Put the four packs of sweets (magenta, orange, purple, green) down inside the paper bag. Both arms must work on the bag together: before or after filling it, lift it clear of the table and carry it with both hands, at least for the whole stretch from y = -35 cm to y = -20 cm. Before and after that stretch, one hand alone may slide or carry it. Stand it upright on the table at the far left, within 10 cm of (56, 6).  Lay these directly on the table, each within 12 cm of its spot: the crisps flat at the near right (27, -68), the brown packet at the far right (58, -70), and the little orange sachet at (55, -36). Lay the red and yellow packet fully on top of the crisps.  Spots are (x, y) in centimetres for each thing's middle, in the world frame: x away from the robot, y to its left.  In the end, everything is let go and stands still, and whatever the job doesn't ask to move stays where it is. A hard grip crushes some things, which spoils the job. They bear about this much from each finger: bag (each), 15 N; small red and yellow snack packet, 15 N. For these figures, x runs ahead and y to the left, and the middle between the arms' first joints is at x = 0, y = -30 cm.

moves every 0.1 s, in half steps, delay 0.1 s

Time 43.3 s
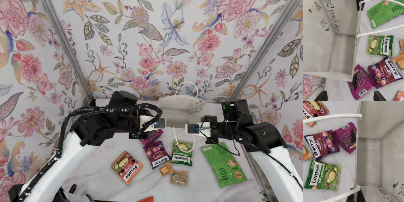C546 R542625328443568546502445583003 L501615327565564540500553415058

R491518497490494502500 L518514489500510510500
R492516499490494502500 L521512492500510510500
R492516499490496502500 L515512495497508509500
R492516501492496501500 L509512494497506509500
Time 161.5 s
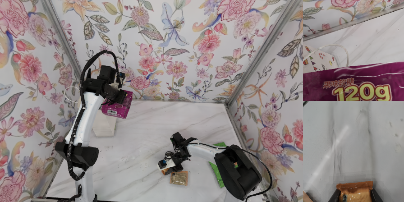C546 R517705310441576471456501590036 L452633387513579560594509468057

R501502496 L451384511545482490500
R503502495 L430382517547476490500
R503500495 L407376525549470487500
R501500496 L418378521547472492500
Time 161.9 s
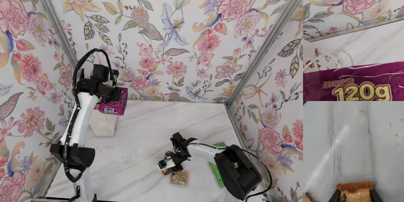C546 R517706310441576471456501590036 L446630390513575565596506474057

L443386510542480495500
L447384509544480494500
L429380513547476492500
L412374518551470491500
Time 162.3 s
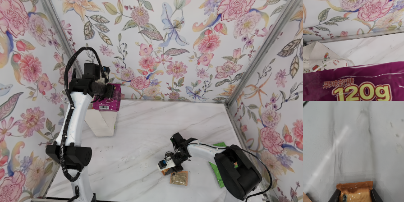C546 R517706310441575471456501590036 L439628393510571570598504482057

L421378510548474494500
L442380504544480496500
L452382502544484498500
L449384501542484499500
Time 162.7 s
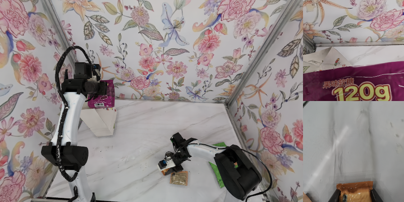C546 R517706310441575471456501590036 L431625396506566574600501491057

L439384501542482499500
L441386498541482501500
L451388499541484501500
L461388497539488501500
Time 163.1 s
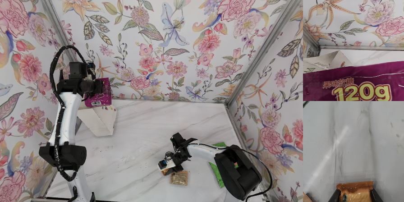C546 R517706310441575471456501590036 L424624398503564577600500496057

L465390496539488501500
L463392496539488503500
L463390498539488503500
L463394496537488504500
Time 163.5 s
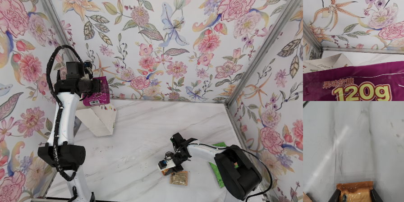C546 R517706310441575471456501590036 L421622399502561579600499498057

L468398493535488504500
L474398492535490504500
L477400494533490504500
L478400492533490504500
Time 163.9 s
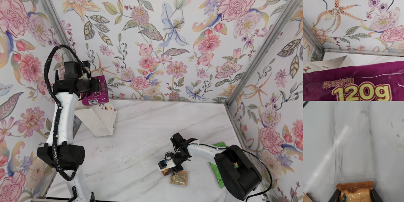C546 R517706310441575471456501590036 L420622399502561579600498499057

L478400492533490504500
L478400492533490504500
L480402491534492506500
L486410492529494505500
L491426494525496506500
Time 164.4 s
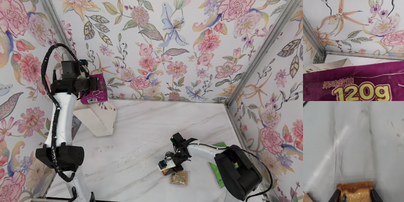C546 R517706310441576471456501590036 L418616398500555583600498501057

L494450501517498505500
L497480507509498503500
L499508508
L503528508492502499500
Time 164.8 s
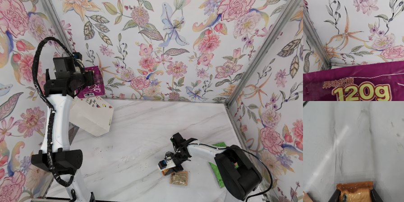C546 R517706310441576471456501590036 L417605397497545589600500504057

L505532505489502498500
L505532505489502498500
L503532506492502499500
L503530506492502499500
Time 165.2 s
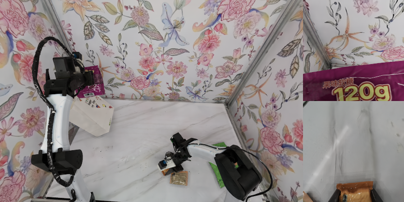C546 R517706310441576471456501590036 L417606397497545589600500504057

L503528506492502499500
L502510502
L502504502
hold
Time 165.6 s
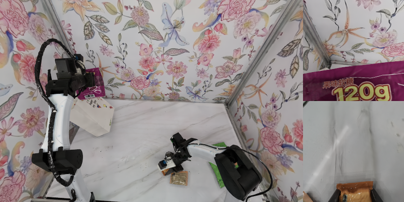C546 R517706310441576471456501590036 L417609398497548588600500504057

hold
L502496500
L502494500
L502492500
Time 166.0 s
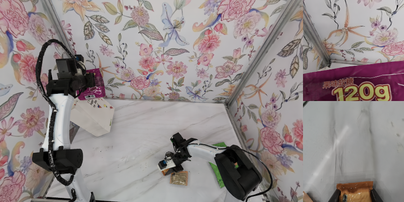C546 R517706310441576471456501590036 L417610398497549587600500503057

L502494500
hold
hold
hold
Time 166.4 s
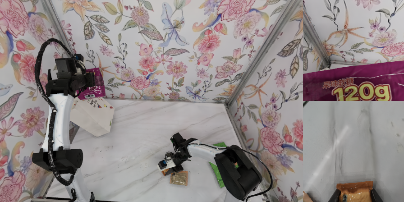C546 R517706310441576471456501590036 L417609398497548588600500503057

hold
R500484502 L500492488
R500470502 L502484475
R498442502 L502476465
R495416507 L500466455
R495424505 L500460455
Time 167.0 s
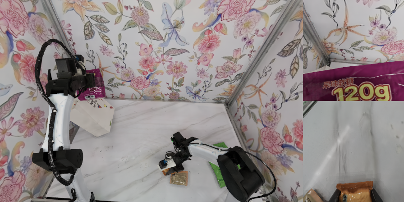C546 R517700310442576471456501590036 L417611397498551586600500503057

R499440529498508500500 L501448451506498501500
R505458550495516497500 L499442449508498501500
R504464570495520497500 L499444449508498501500
R505476586493526495500 L499448449508498501500
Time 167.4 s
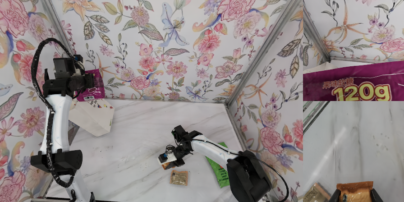C546 R517689317439576477461497592036 L418607393498551586600500502057

R505492586491530494500 L497450450506498501500
R505500586489532494500 L497452450
R503504562491524494500 L497460458
R502504569491526495500 L494470467
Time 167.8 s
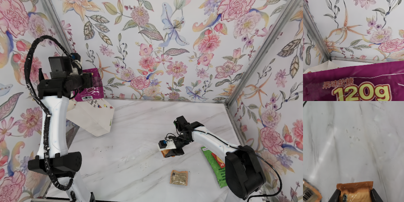C546 R518686330438577484474499597036 L418604389498550587600500502057

R501506575491528495500 L495476472
R502506593491532495500 L493474475
R503508575493526497500 L496474476
R503510575493528497500 L496472476506498499500
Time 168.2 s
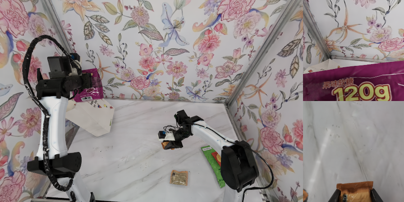C546 R518685341438578491487502599036 L418604388498551586600500503057

R502510579493530497500 L497474480506498501500
R501510597493534497500 L498482486
R502512579496526499500 L499494496
R504516579496528499500 L499506504
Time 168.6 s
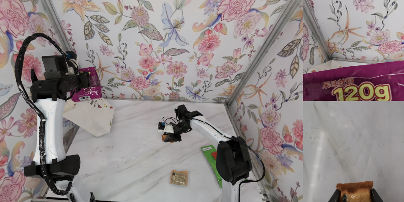C546 R519684352439579497501504600036 L418599385497547588600500503057

R501516583496530499500 L497512507
R500514604498534498500 L497512507
R501516583498528500500 L497512507
R504518582500528500500 L497512507
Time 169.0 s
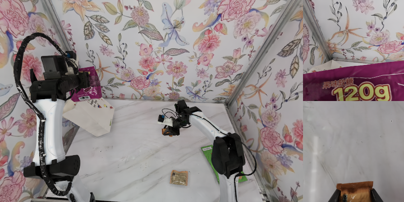C546 R519685364440580505515505599036 L418599385497548588600500503057

R505520586500530500500 L499510506
R503518607502534502500 L499506506
R503520587502528502500 L499502504
R506524588505528503500 L499500504
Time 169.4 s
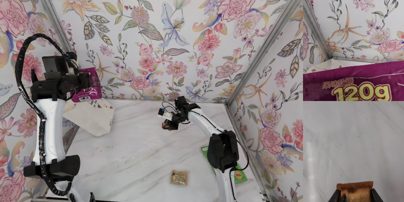C546 R520685375441580513528506596036 L418600385497549587600500503057

R506526592505530503500 L499500504
R503526611509534505500 L499500504
R504526591509528503500 L499500504
R507536586509528505500 L499500504
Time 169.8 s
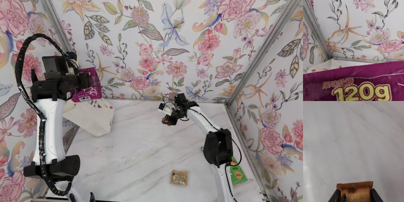C546 R521688386443580521541505591036 L418600385497548588600500503057

R508540590511528504500
R508542600513528506500
R506536580513520504500
R506542554511512504500
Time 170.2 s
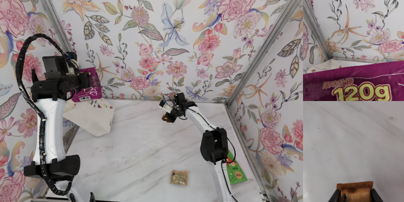C546 R522693395446579529552504586036 L418601385497549587600500503057

R500544536509506503500
R497550529509504505500 L502494498
R498556525507504503500 L502494498
R500552520 L502494498
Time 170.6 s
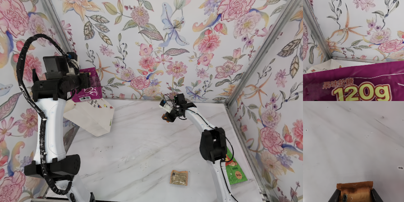C546 R523697396446578531553503585036 L418601386497549587600500503057

R498542523506502501500 L502496498
R498540523507502503500
R500546520
R499552516
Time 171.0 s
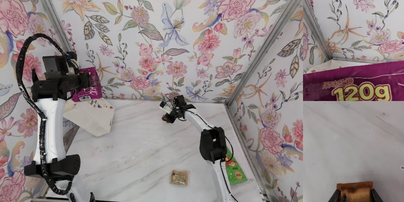C546 R522698397446578533554502584036 L418600386497548588600500503057

R499546516
R499546516
R499546516
R499542516
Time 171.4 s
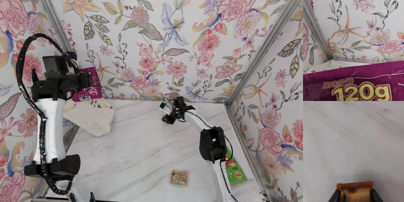C546 R522700397446577533554502584036 L418600386497548588600500503057

R501540516
R501536516
R500534514
R500534514 L502496498
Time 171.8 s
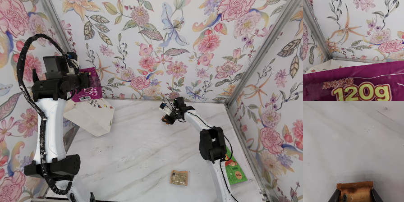C546 R522701397446577533554502584036 L418601386497549587600500503057

R500534514 L501494496
R500532512 L499496496
R499520508 L499496496
R499504506 L502496498
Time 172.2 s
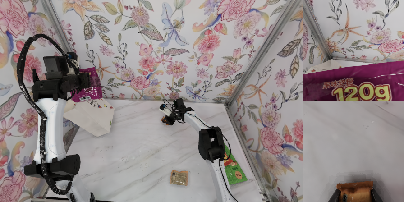C546 R523706399446577534554502584036 L418601386497549587600500503057

L502496498
L500496498
L499496496
L500496498
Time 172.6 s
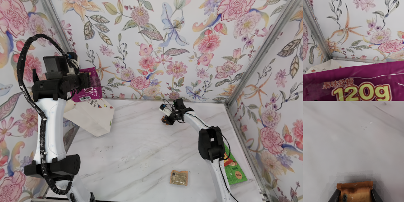C546 R523705399446577534554501584036 L418601386497549587600500503057

R500500498500500500522 L515516479491500497500
R500500498500500500522 L530538462483500497500
R500500498500500500513 L539556446475498496500
L535548457479498498500
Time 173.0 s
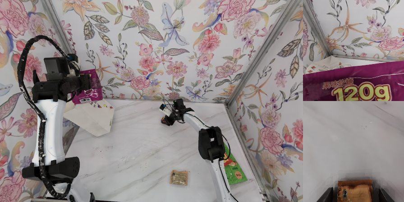C546 R523706399446577534554501584057 L420604381497553585600500503057

R502484498 L529554458479496496500
R505470495 L525568457475494496500
R507456495 L532582450471492497500
R507454495 L528564461477494498500
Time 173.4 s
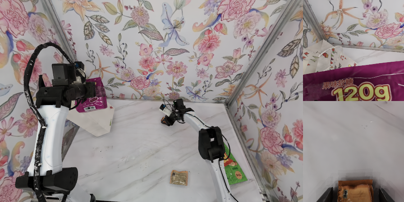C546 R523706399446577534555502584057 L426611374498561579600500503057

R509434494 L527562459477492498500
R513412492 L523564455477490498500
R517394491 L527578446473488497500
R511392496506498501500 L523566455477490498500
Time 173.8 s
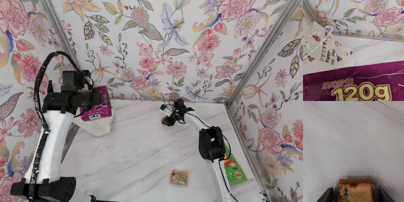C546 R524705397447579531555505583057 L432619368497568574600499505057

R510388478508496499532 L520566454477490498500
R508392456506492497532 L518572454477488498500
R511398435501488494517 L523584445473488499500
R509416446501490494500 L517568456479490498500
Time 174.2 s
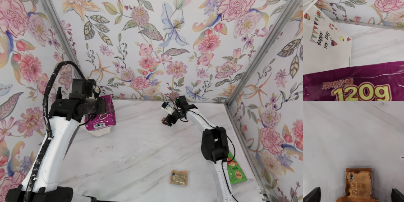C546 R526695393447579530554505584088 L437628360496574567600498507057

R511434435501488492500 L515568457480488500500
R514452418496488491500 L514572455478488500500
R517456403494486487500 L517582448476488500500
R512448429500488490500 L515568459480490500500
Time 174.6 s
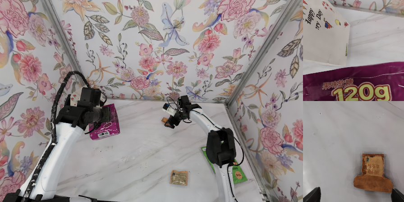C546 R529692383449583523551507585088 L441638354496579561600498510057

R510446431505488491500 L511570459480490500500
R508456421504486489500 L511574459480490500500
R510464405502484487500 L516588452476490500500
R504460430504486489500 L512572463480492502500
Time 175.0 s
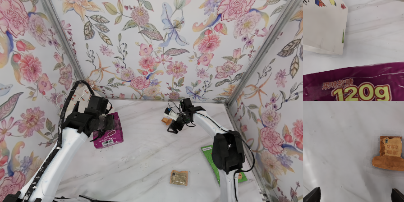C546 R532691371452586519548508587088 L444648347496584554599498512057

R506462432506486489500 L511574472482492501500
R509468425506486489500 L510578478482494501500
R514476406504484487500 L514594477480494502500
R506470430506486491500 L511576480482496503500
